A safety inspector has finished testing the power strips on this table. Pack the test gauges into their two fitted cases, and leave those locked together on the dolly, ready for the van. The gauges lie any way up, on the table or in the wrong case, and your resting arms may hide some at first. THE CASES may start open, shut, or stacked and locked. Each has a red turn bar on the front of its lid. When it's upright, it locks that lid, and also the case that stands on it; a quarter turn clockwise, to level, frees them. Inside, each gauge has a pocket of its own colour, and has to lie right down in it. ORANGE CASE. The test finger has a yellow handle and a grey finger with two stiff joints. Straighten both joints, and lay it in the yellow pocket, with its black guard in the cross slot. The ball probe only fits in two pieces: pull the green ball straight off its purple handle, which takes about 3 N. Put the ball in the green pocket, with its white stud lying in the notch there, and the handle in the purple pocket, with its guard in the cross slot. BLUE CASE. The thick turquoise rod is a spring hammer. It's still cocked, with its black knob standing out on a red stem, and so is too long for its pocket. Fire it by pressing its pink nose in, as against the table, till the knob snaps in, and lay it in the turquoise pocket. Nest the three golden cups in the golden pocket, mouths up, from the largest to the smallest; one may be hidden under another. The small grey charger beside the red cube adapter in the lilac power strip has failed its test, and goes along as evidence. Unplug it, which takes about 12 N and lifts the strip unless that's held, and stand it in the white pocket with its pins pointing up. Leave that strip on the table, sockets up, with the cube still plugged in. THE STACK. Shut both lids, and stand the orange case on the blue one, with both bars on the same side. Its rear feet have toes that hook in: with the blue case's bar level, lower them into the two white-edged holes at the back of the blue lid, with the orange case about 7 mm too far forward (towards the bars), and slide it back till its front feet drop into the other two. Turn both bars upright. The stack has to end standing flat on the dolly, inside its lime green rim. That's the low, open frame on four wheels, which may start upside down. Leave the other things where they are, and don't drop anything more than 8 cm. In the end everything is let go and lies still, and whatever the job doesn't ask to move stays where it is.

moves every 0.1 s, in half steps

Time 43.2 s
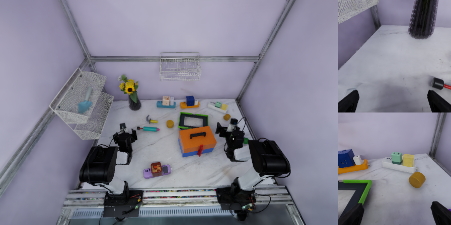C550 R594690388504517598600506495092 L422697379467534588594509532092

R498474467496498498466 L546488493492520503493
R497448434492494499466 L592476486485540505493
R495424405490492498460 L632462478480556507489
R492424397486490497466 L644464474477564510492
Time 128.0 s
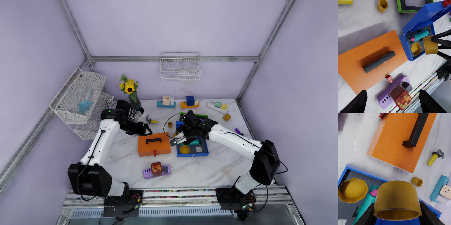C550 R510680357459588525446454571055 L466664355555581519582452468070

R554564464504460405490
R557558465504462405490
R561554467504462405490
R565548473505466413490
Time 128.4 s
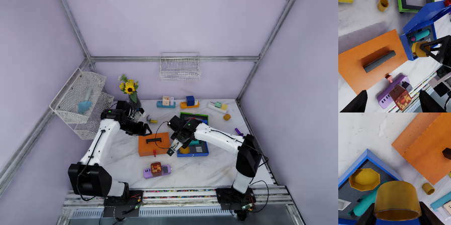C550 R510689353489596524420477556055 L466665355555581519582452468070

R570542477504472422490
R576534483502482442490
R576526488500488459490
R567536490499494471490
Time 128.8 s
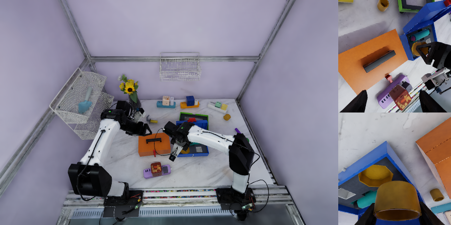C550 R515695352506596526412493547055 L466665355555581519582452468070

R557550487497496475490
R543532489499498482490
R535514495500500485490
R532502496499500487490
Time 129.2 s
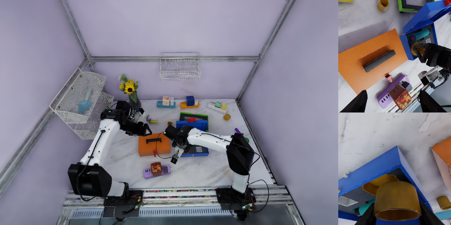C550 R516700351508596527411495546055 L466665355555581519582452468070

R535502493498500484490
R538502492498500484490
R539502490496500483490
R537502489496500483490
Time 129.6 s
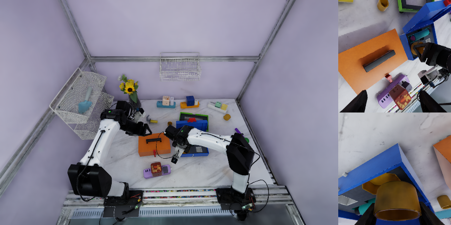C550 R517701352510596527411496546055 L466664355555581519582452468070

R531500489496500488490
R522500489497500490490
R514498493
R506496496
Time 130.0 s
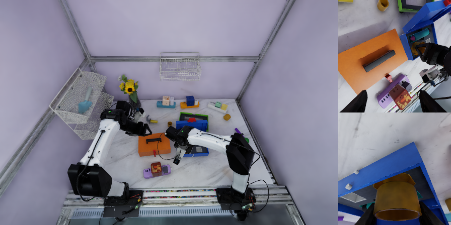C550 R521701350516595526411502546055 L466664355555581519582452468070

R501494498
R498494499
R497494501
R497496501
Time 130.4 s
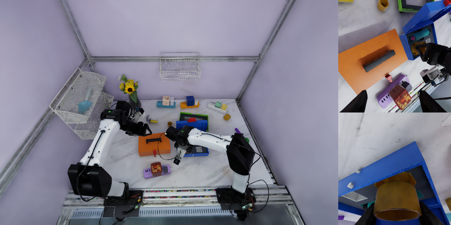C550 R521701350516595526411502546055 L466664355555581519582452468070

hold
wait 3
R500504500496498505490
R501508498494498510490
R499510497494498510490
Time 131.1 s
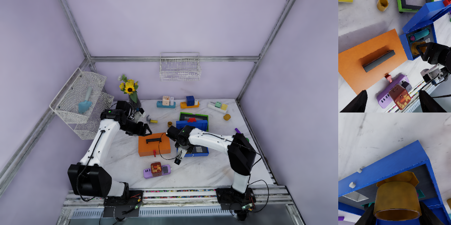C550 R523701350515596525411502546055 L466664355555581519582452468070

R494510500494498509490
R486514498497498507490
R486522498498498506490
R488526497496498505490
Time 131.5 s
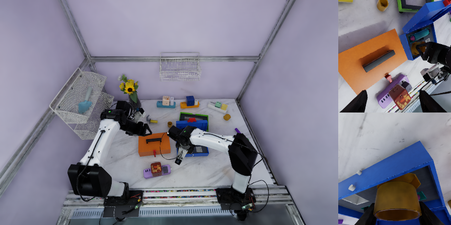C550 R523702350513596525411501546055 L466664355555581519582452468070

R487522499
R487522499
R489526500
R492532499
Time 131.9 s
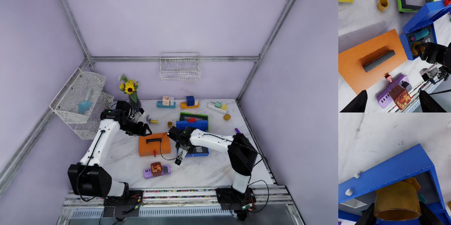C550 R522704350512596525411499545055 L466664355555581519582452468070

R492530499
R492528499
R494524500
R494522500
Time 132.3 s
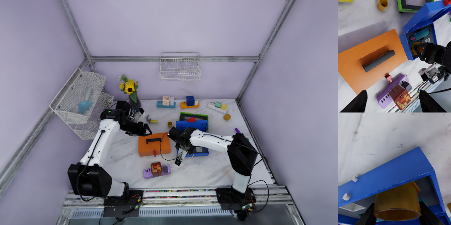C550 R522705350511596525411498545055 L466664355555581519582452468070

R494520500
R496520500
R496520498
R496516498
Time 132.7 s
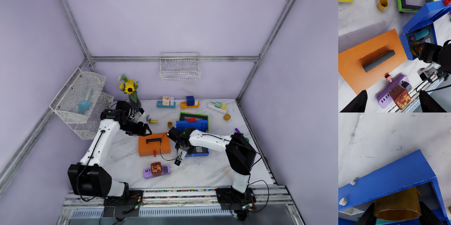C550 R522707350511597524411499545055 L466664355555581519582452468070

R498508499
hold
hold
hold
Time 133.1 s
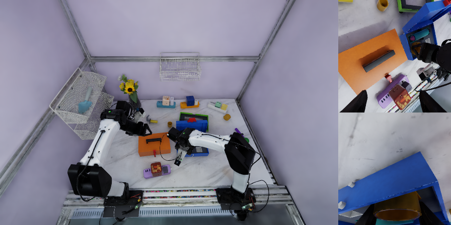C550 R521707350511597523411500545055 L466664355555581519582452468070

R500500500500500500514
R500500500500500500513
R500500500502500501510
hold
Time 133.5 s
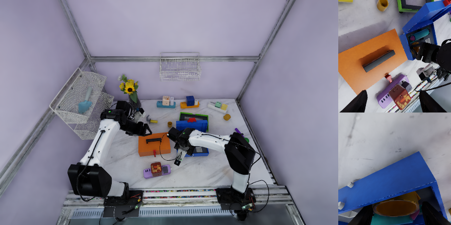C550 R521707350511597523411499545068 L466664355555581519582452468070

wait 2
R498496499
hold
R498470495
R497444490
R507420492503510503500
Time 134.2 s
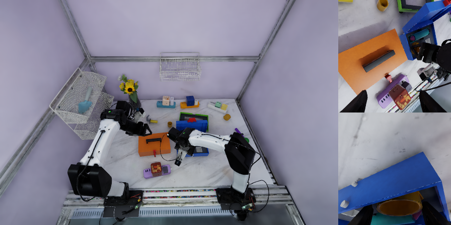C550 R522706350512597522411501545068 L466664355555581519582452468070

R517400496507520509500
R546406504515540517500
R572420510518558520500
R592438518521572522500
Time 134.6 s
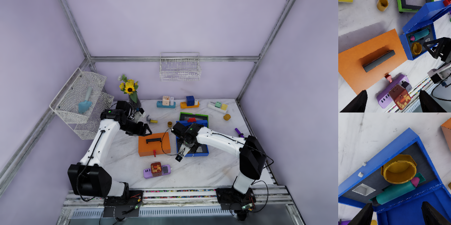C550 R527693351507596527420489560068 L466664355555581519582452468070

R601452522523580522500
R601458524525582523500
R595454528528584527500
R590450532531584530504
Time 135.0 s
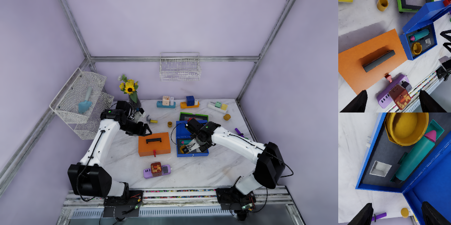C550 R544688354510594532451477584068 L466664355555581519582452468070

R590450534531584530500
R590452534532584528500
R590452534532584528500
R587456535534582529500
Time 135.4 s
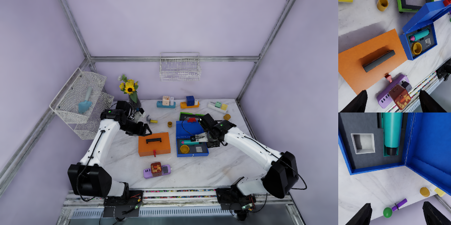C550 R560682358512591539492462592071 L466664355555581519582452468070

R586458537535582530500
R581464544537582530500
R577468549537580530500
R571476555541580532505
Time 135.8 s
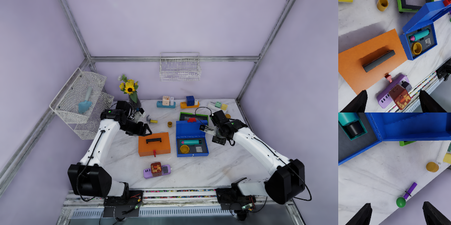C550 R574679363518588544534453581072 L466664355555581519582452468070

R566480559543580533505
R560486565547580534500
R558488575548580535500
R553500582551580534500
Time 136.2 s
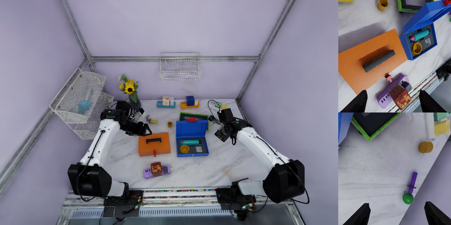C550 R585679369523584549567449554075 L466664355555581519582452468070

R550510589551580534500
R544520593552580532500
R544522600556580533500
R542522604558580532500
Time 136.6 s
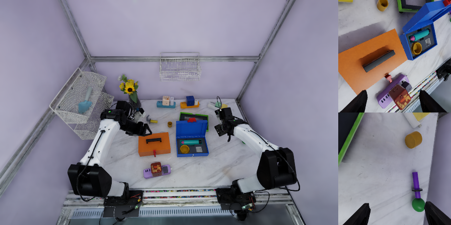C550 R591687380531579552587455517075 L466664355555581519582452468070

R544524604560580533500
R543522606563582532500
R542520608564582533500
R543512612567584532500
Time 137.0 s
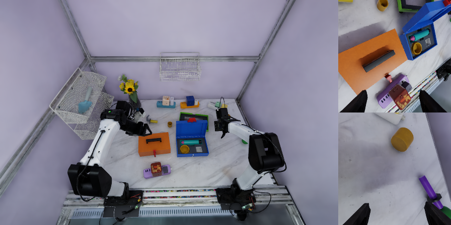C550 R597699390540575552592467477075 L466664355555581519582452468070

R543502617570584530500
R545498618572586529500
R547504612570584530500
R539492580554564520500
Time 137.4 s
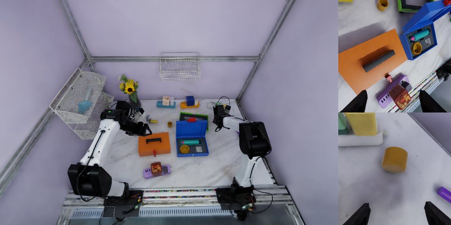C550 R602706404549570552579489440075 L466664355555581519582452468070

R527480550540542512500
R519466527529526503500
R514464525524516499500
R514464525520512498500
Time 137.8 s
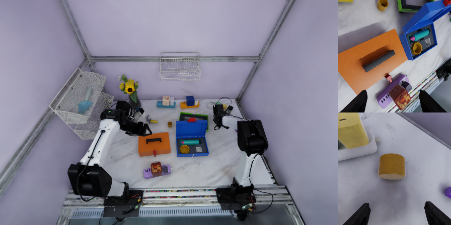C550 R603707406552568552572497431075 L466664355555581519582452468070

R512466524519510497500
R511470522514508497500
R507480514510506497500
R505492504
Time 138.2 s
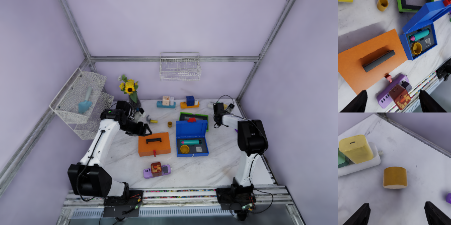C550 R604703409555563554569502428075 L466664355555581519582452468070

hold
R501504498
R499506497
R499506497
R499506497
R499506497
R499506497
R499506497
R499506497
R499506497
R509522510
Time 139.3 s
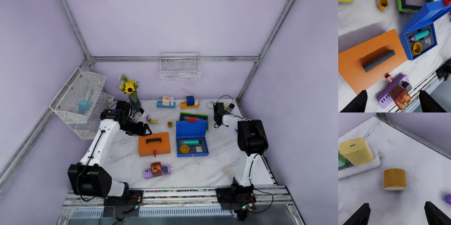C550 R604703409556563554569502427075 L466664355555581519582452468070

R517534518
R520540525
R514526529
R507510535508494501500
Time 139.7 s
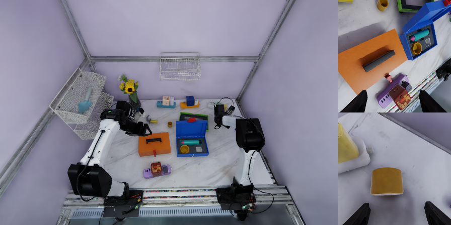C550 R609710410558564550567498426075 L466664355555581519582452468070

R503500536510492502500
R504500534507494503500
R503502529506494502500
R503504529505494504500
